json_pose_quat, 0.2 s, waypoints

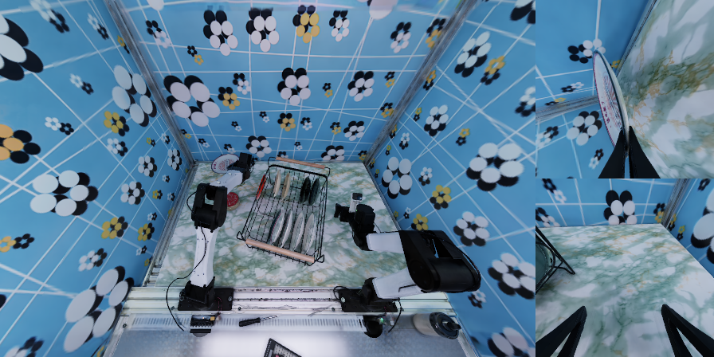R 375 -323 64, 87 -13 -47, -13 -99 2, 93. L 597 277 88, 65 50 -58, -41 -41 -81, 5. Camera -47 67 798, 64 1 -77, 1 -100 0
{"right": {"position": [0.375, -0.323, 0.064], "rotation": [0.041, 0.857, -0.054, 0.511], "gripper": 0.093}, "left": {"position": [0.597, 0.277, 0.088], "rotation": [0.405, -0.810, 0.364, -0.217], "gripper": 0.005}}

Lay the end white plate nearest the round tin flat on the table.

{"left": {"position": [0.612, 0.297, 0.048], "rotation": [0.438, -0.800, 0.353, -0.210], "gripper": 0.000}}
